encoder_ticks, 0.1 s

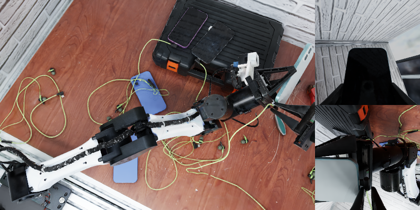R joints -3 100 86 -47 -55 98, 414 -189 228, 32 80 -50, -92 13 -37, 13. L joints -45 163 126 72 -1 -100, 501 -191 235, 60 -57 56, -26 52 81, 72. Camera 149 1 758, 28 12 -95, 42 -91 1
2014,3189,3029,1516,1420,3164,13,1541,3906,3485,2863,2042,909,72

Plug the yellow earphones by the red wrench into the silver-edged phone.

1964,3183,3076,1403,1398,3086,13,1540,3905,3486,2864,2040,909,30
